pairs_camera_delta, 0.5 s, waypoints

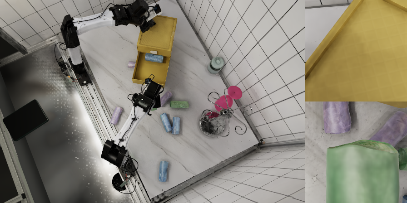R 0 -1 1252, 15 -2 99, 98 -9 -15, 32. L 4 -422 1287, 64 -8 77, 37 90 -21, 0. Camera 1391, 0 -23 -97

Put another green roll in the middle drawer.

R: position x=+18 y=-178 z=+16 rotation rx=+6.4 ry=+17.2 rz=+10.7 grip=-18 | L: position x=-4 y=+3 z=+8 rotation rx=-0.4 ry=-2.0 rz=+0.0
